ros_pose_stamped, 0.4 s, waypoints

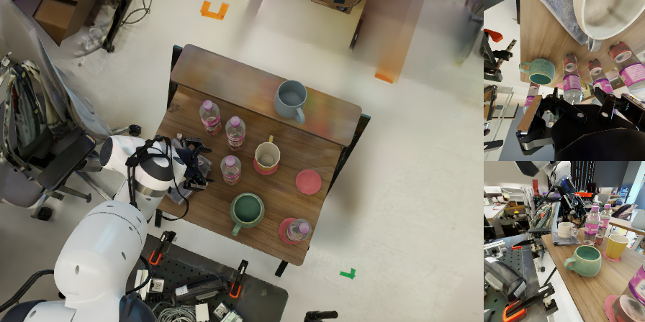R 584 91 184, 32 -55 -77, 87 50 0, 88. Camera 391 -90 1264, 22 10 -97, 40 -91 0
pose: {position: {x: 0.5843, y: 0.0911, z: 0.1842}, orientation: {x: 0.473, y: 0.814, z: -0.168, w: 0.292}}
gripper: {position: 0.0876}

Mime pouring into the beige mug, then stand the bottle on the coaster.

pose: {position: {x: 0.6029, y: 0.0566, z: 0.1608}, orientation: {x: 0.473, y: 0.814, z: -0.168, w: 0.291}}
